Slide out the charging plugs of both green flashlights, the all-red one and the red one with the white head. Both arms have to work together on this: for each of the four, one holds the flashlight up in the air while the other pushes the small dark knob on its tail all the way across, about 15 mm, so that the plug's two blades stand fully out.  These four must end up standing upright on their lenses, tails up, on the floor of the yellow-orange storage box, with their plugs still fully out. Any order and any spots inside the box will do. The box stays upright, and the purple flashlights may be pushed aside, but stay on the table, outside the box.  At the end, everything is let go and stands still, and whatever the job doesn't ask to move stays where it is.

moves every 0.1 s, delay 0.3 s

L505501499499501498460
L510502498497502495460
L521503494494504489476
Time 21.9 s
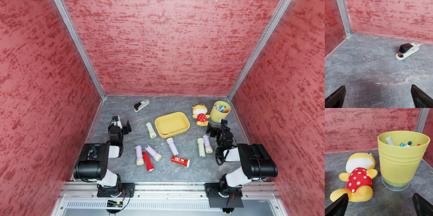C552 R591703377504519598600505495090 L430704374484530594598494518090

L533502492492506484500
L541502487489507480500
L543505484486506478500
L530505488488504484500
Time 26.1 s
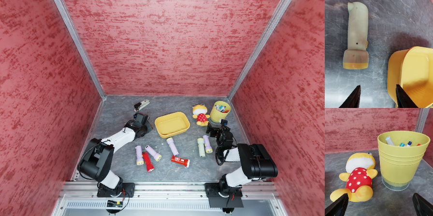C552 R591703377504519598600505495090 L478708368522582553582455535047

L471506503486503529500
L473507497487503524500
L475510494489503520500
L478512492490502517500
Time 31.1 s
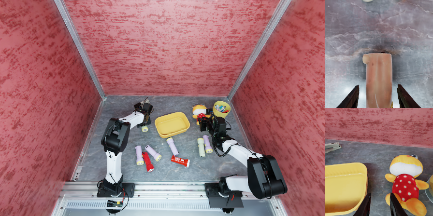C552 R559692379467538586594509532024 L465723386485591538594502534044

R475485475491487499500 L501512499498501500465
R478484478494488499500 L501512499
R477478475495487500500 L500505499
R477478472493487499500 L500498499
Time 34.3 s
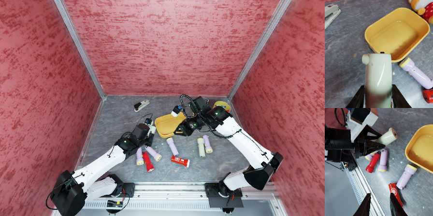C552 R514662331432574501549544575024 L483691344533569565591494459036

R491505472489493498500 L530463475525523490490
R492507482492496499500 L528462473525523489490
R494505490494498500500 L526463472525522488490
R497503493495499500500 L523462474523520488490
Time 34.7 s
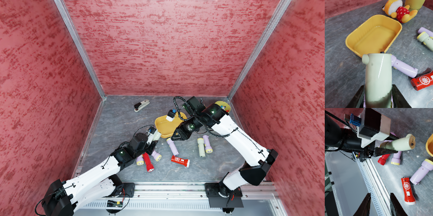C552 R510660320435575485542551575024 L489689335550557565579500439036

R497502494496499500500 L520464479520516489490
R497502494496499500500 L517464482518513489490
R498502495497498500500 L514467484516511489490
R498502495497498500500 L511469485515510489490
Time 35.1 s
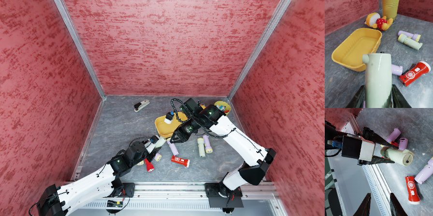C552 R509661318436575482542553574024 L494687326566543561565508425036

R498502496497499500500 L510470487513509490490
R499502496 L510470488512508490490
R500501497 L509470490510507490490
R501501498 L508472490510507490490
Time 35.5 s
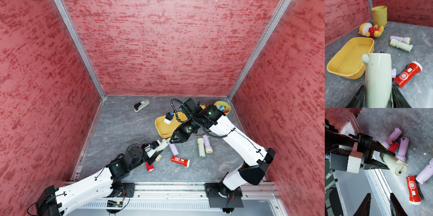C552 R509661317436574481541554573024 L497686322573535559558514420036

R501501499 L508472489510507490490
L508472488510507490490
L507472490509506491490
L506473494507504491490
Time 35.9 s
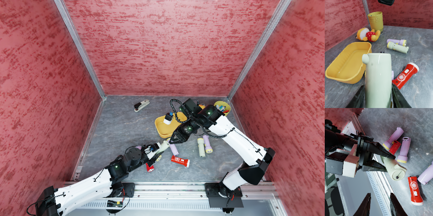C552 R508661317436574480540555573024 L498685320576531557554517418036

L505474496506503492490
L505475496506503492490
L505476496505503492490
L504478496505502493490
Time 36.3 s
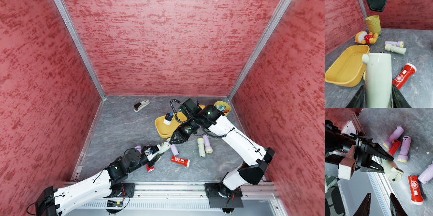C552 R509661316436574479541555573024 L498684319578528555552519417036

L503484497503502495490
L502489499502501497490
L501494501
L500496501
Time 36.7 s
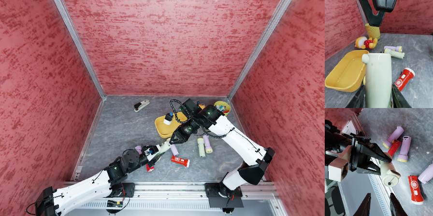C552 R509661316436574479541555573024 L499680318581522554551520416036

L500496501
L500497501
L500497501
hold
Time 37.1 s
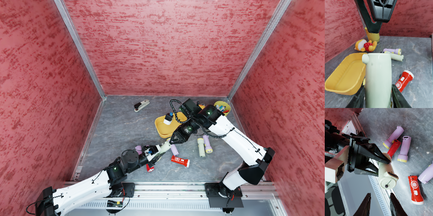C552 R509661316436574479541555573024 L500679317582520554550520416036

hold
hold
L500502500
L500502500
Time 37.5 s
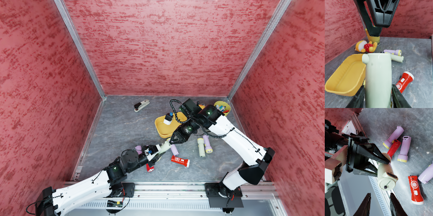C552 R509661316436574479541555573024 L500678317582519554551520416036

L499502500
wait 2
L500502500
L500502500
L500502500
hold
R502503500502496501500
R505506500503492502500
R506509499505489502500
R507511498505486503500
R503511497505487503500
R498510496504488503500
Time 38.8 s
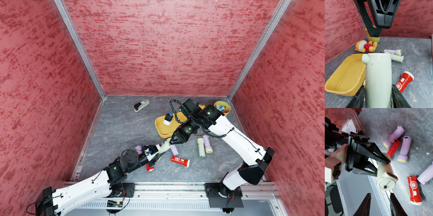C552 R509662316436574479538554575024 L500678317582519554551520416036

R496508496503491503500
R496505497516475508500
R497502498529460513500
R497500498540446518500
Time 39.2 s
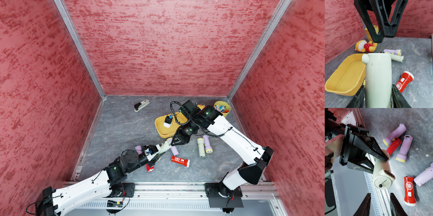C552 R511665316438575475530551580024 L500678317582520554551520416036

R497500498546439520500
R496502498535453516500
R494504497522470511500
R494506496511484506500
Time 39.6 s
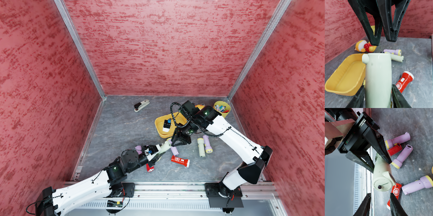C552 R512667316440575473495530595024 L500678317582520554551520416036

R493507495505491504500
R493506495502494503500
R493505496501496502500
R495503496501497502500
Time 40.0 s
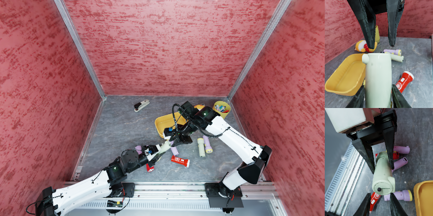C552 R512669316441576472465507594024 L500678317582520554551520416036

R496502497500498502500
R498502497
R499501497
R499501496
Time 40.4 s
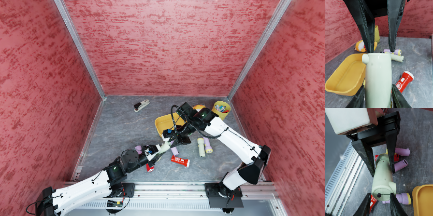C552 R510670316441575472463505593024 L500678317582520554551520416036

R499501496
R499500496
R499499496 L500497500
R499498497 L500496501
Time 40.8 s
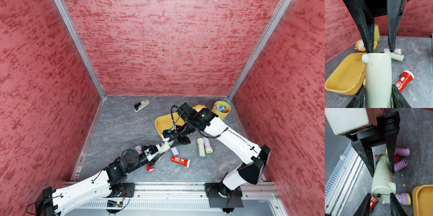C552 R510671316440575472463505593024 L500679317582521554551520416036

R499498497 L501496501
R499498497 L501497500
R499498497 L501496500
R500498497 L501496500
R500498497 L501496500
R500499498 L501497500
L501496500
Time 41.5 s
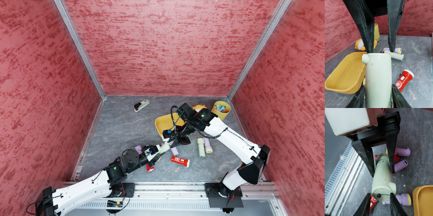C552 R510671316440575472462505592024 L500679317581521554550520416036

L501497500
L501497500
L500497500
L500497500
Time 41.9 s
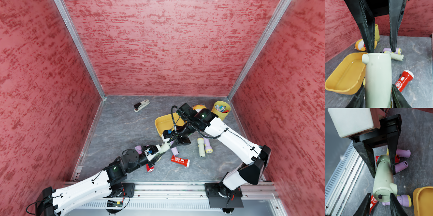C552 R510671315440574471462505592024 L500679317582521554550520416036

L500498500
hold
R500501500500500499485
R500501500500500499485
R500501500500500499493
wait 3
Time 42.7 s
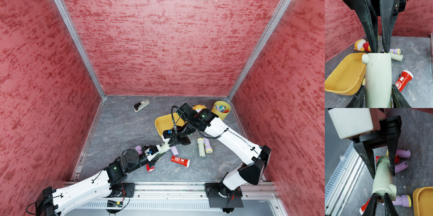C552 R510670315440574471461504592009 L500679317582521553550520415036

R499500508506504501500 L502499497500501500490
R497498515512508504500 L504500494500504500490
R494496524515509505500 L506500489500507500490
R491494534515509505500 L508501485500510500490
R488492544515509505500 L510503480500512501490
R486491553517510505500 L512505475499515502490
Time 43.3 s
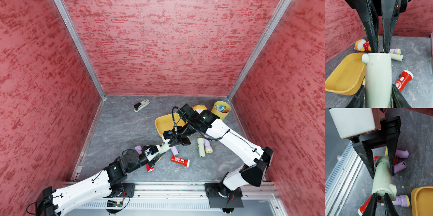C552 R510671315438574475463500593008 L500679317582520553550520416036

R485489556519510506500 L513505472499517502490
R484487559520510507500 L515505469499519502490
R487487553518509507500 L515505469499519502490
R489488547516509506500 L514505470499519502490
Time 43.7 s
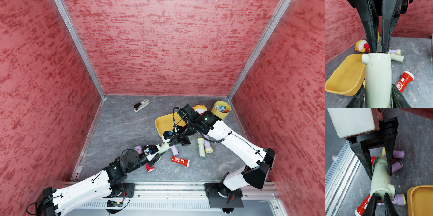C552 R509670317437574479464496593008 L500678318582520554550520416036

R489487546516509506500 L514505469499519502490
R489487546516508506500 L514505469499519502490
R490486547516508506500 L514505469499519502490
R491485547517508507500 L514505469499519502490
